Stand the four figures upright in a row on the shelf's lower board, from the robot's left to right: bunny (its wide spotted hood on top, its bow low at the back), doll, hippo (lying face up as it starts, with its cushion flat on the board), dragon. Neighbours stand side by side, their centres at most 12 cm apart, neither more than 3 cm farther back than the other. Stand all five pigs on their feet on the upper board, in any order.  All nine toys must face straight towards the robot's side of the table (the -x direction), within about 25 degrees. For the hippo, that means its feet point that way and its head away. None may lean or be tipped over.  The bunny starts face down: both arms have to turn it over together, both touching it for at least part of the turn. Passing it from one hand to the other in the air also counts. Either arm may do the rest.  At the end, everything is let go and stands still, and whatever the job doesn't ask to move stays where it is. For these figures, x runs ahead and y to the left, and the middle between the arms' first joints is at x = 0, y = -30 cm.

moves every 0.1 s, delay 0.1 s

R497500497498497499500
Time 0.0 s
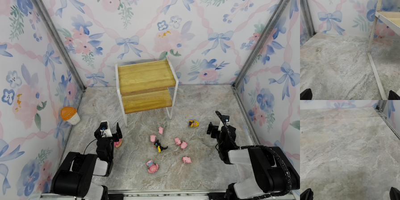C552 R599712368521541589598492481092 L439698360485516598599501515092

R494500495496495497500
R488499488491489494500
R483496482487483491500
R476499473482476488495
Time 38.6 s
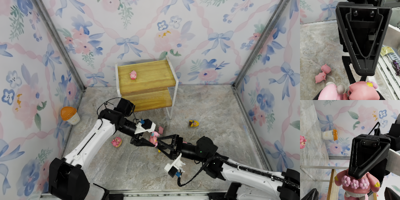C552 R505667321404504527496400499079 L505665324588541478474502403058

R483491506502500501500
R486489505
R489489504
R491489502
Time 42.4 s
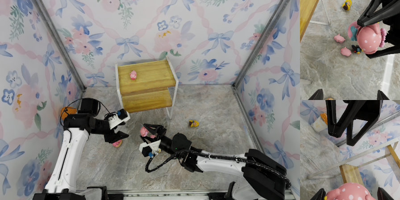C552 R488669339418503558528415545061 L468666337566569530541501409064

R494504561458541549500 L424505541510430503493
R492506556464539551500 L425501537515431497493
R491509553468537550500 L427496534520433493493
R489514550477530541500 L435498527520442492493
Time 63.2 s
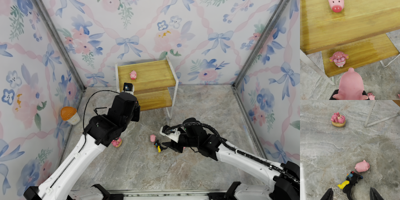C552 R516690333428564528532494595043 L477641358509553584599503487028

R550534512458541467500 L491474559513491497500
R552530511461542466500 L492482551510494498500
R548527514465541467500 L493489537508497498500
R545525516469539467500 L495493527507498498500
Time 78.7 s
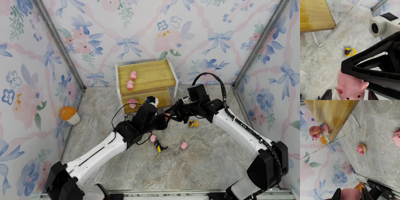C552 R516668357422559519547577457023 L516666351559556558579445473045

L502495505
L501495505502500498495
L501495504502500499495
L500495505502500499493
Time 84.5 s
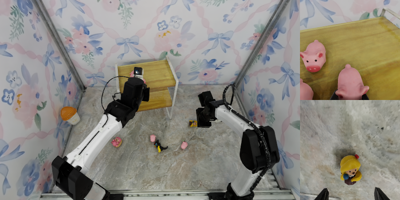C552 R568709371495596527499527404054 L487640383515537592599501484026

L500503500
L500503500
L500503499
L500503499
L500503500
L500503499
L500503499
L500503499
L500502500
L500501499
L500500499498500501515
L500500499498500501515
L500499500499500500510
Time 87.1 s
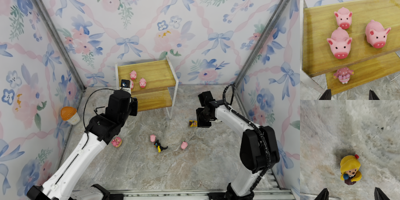C552 R568709371495596527499527404054 L472645363510547588599504487049

L453528479501499498513
L455523480504500498509
L456520482506501497512
L457520483507501498507
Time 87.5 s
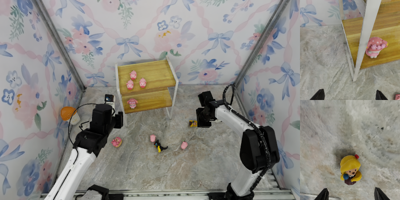C552 R568709371495596527499527404054 L455660356504555584600504493063

L457519485507499498500
L459518486507498499500
L468510491507497499500
L476503494507497500500
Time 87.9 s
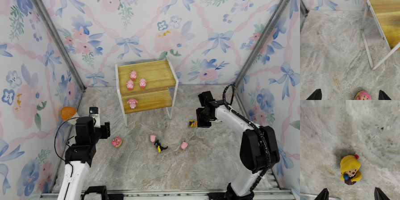C552 R568709371495596527499527404054 L435675348497558581600501502069

L490492500508500501500
L498486503509502502500
L501483505509502502500
L501484505509501502500
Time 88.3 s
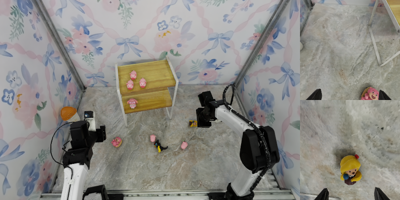C552 R568709371495596527499527404054 L431678346496559580600500504069

L500485504508501502500
L500485504508501502500
L500486503507501502500
L500491503505500501500
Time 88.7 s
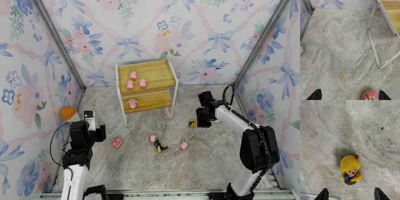C552 R568709371495596527499527404054 L431676347497556583600501503069

L499496502
hold
hold
hold
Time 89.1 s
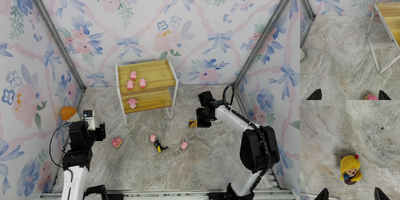C552 R568709371495596527499527404054 L431674348496552585600502503069

hold
R498505507502499501500
R496511513504498502500
R496522514503498501500
R498532513
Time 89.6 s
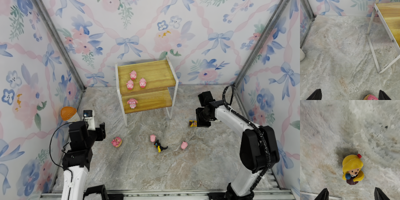C552 R567710373494596529499529404054 L431673348496552585600502503069

R499534510499498499500
R500530508
R500521508500498500500
R500516506
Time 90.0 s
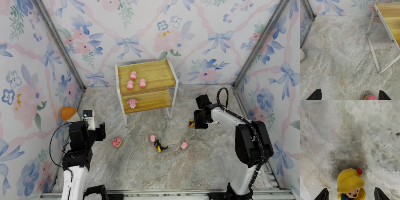C552 R567719374494596527500527404054 L431673348496552585600502503069

R501511505
R501510503499499499500
R502508502
R502506502
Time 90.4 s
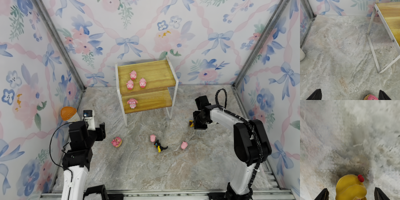C552 R567722375493596527500527404054 L431674348496553585600502503069

R502503503500499499495
R502502503500499499495
R501502503500499499493
R501501503500499499493
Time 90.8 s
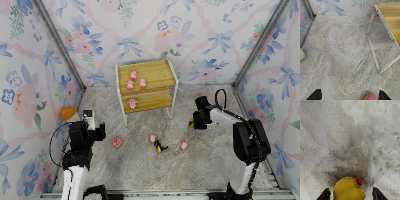C552 R567724375494596526500526403049 L431674348496553585600502503069

R501500503501499500493
R501498504501500500493
R500497504501500500493
R500497503501500500493
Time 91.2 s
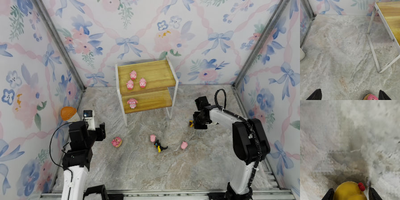C552 R567725375494596526501526403039 L431674347496553585600502503069

R500499501501500500493
R500500499500500500493
R500500499500500500495
R500497499500500500506
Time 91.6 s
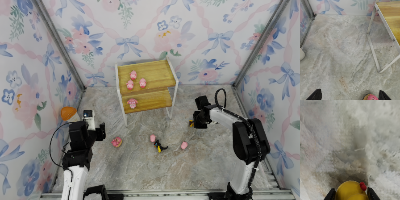C552 R567724376494596526501527404036 L431674347496553585600502503069

R500494499
R497484499501498499500
R493474499502496497500
R483463500510488491500
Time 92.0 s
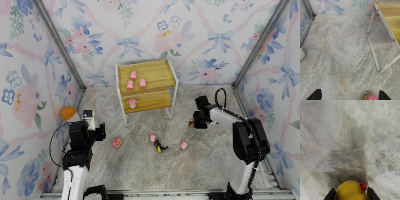C552 R567723375494596526501526403036 L431674347496553585600502503069

R475454500516480486500
R460447500526470476500
R454447501534464469500
R450448503539463461500
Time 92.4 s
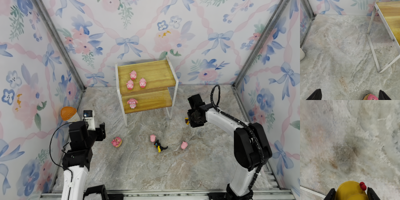C552 R557713375500592540527538412036 L431674347496553585600502503069

R448445506543464457500
R446437510547470456500
R444429508549474456500
R442424504548482458500
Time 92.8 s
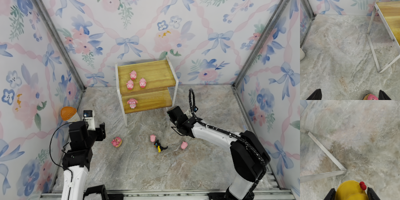C552 R536702373507569572576543451036 L431674347496553585600502503069

R440426500545487460500
R440436495539495463500
R439442493534500466500
R437443492529503473500
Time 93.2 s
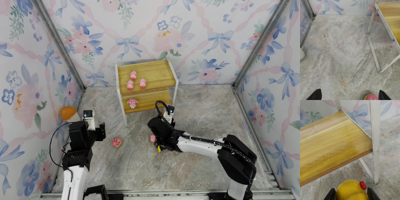C552 R513688371508532595597519485036 L431674347496553585600502503069

R437446491524505479500
R447457497518505487500
R457469503512505493500
R479481510508505497500
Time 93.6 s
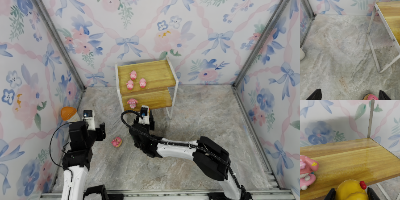C552 R491677370511507599599498489036 L431674347496553585600502503069

R491489514505504500500
R500493510503503502500
R502493507502502504500
R501493503502501504500
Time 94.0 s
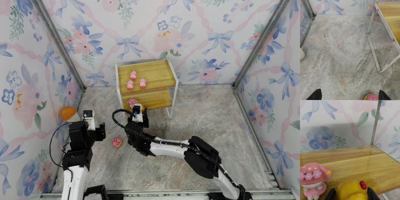C552 R487675373514503599599494486036 L431674347496553585600502503069

R499493500502500504500
R499494500502500504500
R499494500502500504500
R499494500502500504500
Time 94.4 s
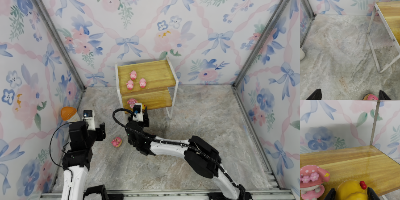C552 R487675374515503599599495485036 L431674347496553585600502503069

R499495500502500503500
R499497499
hold
hold
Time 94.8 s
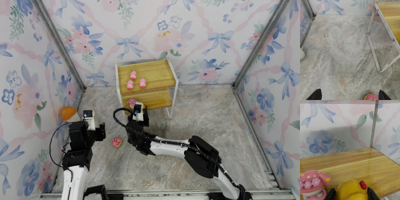C552 R487673374515501599599498485036 L431674347496553585600502503069

R499502500
R499503500
R500502500
hold
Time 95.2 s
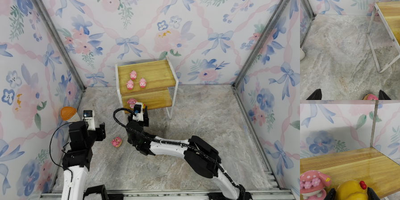C552 R487673374515501599599498485036 L431674347496553585600502503069

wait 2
R500501504
R501503507
R501506516
R503508524
R504509528
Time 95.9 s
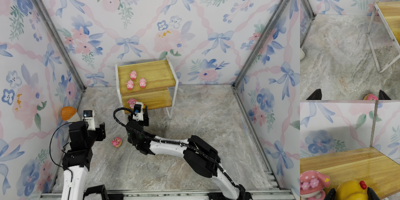C552 R488674376516501599599498484036 L431674347496553585600502503069

R503508527
R500506522
R497504517500497500500
R496505511500497500500
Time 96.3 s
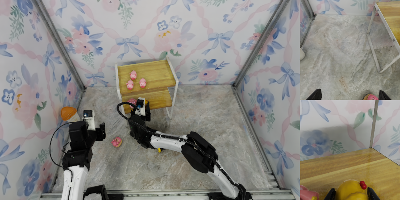C552 R490676384518501598598498482036 L431674347496553585600502503069

R497506508
R497507505
R498507504
R498505503
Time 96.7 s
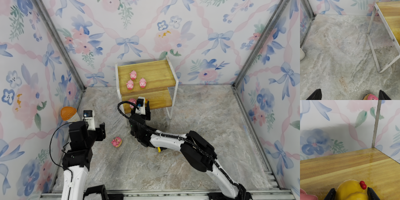C552 R490678386517501599599498483036 L431674347496553585600502503069

R498506503
R498506503
R498506502
R498506502
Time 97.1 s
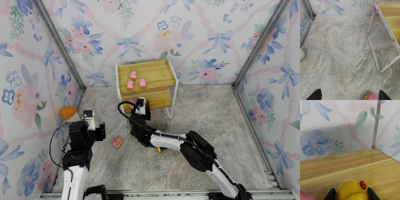C552 R490678386517501599599499483036 L431674347496553585600502503069

R498506502
R499506502
R499506502
R499505501
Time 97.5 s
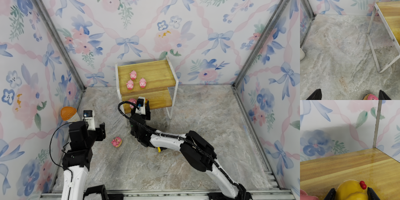C552 R489678386516500599599500484036 L431674347496553585600502503069

R499505501
R500505500
R500505500
R500505500
R500505500
R500505500
R500505500
R500505500
R500505500
R500503500
R500501500
R500501500498500498514
R500501500498500498508
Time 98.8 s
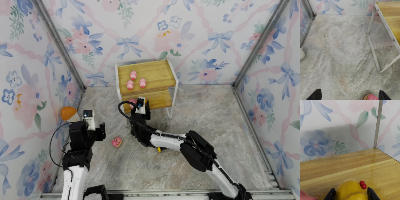C552 R489678386515501599599499485038 L431674347496553585600502503069

hold
R502489499502501503500
R501488495502501503500
R499488491502501503500
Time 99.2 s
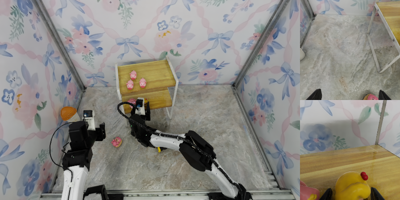C552 R489681387514503599599496486045 L431674347496553585600502503069

R497488482502501503500
R497488475
R500490465499499496500
R503489457497497489500
R513493458492493473500
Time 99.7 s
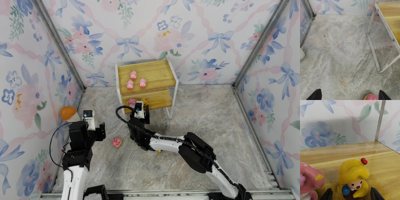C552 R488683381513504599599493487044 L431674347496553585600502503069

R520494462488489461500
R528500468483485450500
R531499470481482446500
R534501470478478444500
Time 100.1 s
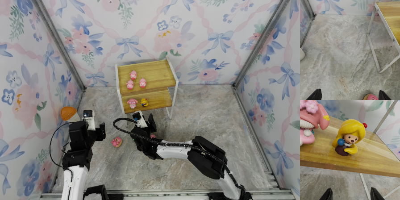C552 R495691369506516598587451503044 L431674347496553585600502503069

R536506469476476443500
R538511466474473443500
R539514464473471444500
R542513463471470447500
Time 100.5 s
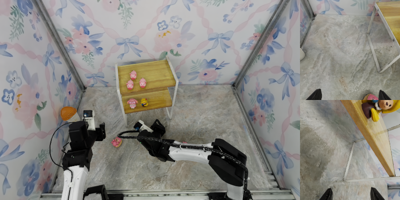C552 R507696359499541591542417538044 L431674347496553585600502503069

R543511463471470450500
R543509462469469454500
R543509461468467456500
R543507460465466459500
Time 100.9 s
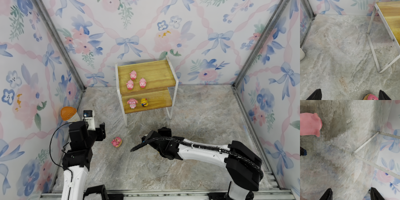C552 R520702349504568574485428567044 L431674347496553585600502503069

R541503461464465463500
R536499465464465470500
R532497468465466475500
R527499476470472482500
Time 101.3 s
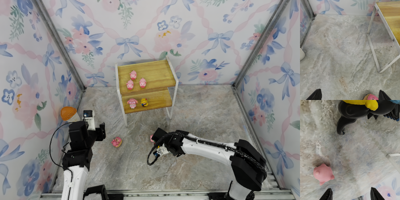C552 R534708339516587546443470576044 L431674347496553585600502503069

R522502484476477487500
R517506490483485491500
R512508495489491494500
R506504497494494497500
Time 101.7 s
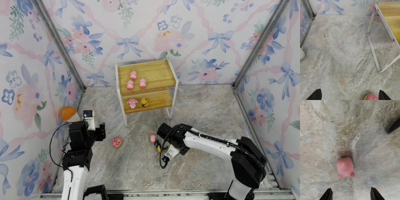C552 R541711335522594528427497569044 L431674347496553585600502503069

R502499498498496499500
R501495498500496500500
R501495498
R501495498
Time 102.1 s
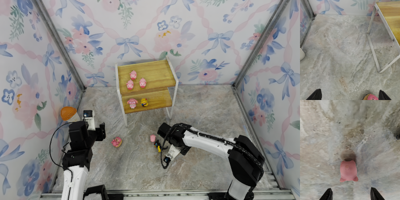C552 R542712335523594525426500567044 L431674347496553585600502503069

R501495498
R500495499
R500494500
R500494500
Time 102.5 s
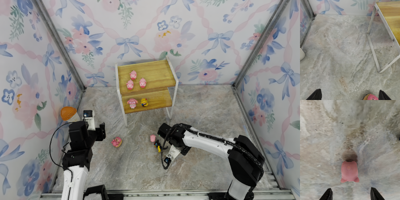C552 R542712335523594524425502566044 L431674347496553585600502503070

R500495500
R500496500
hold
hold
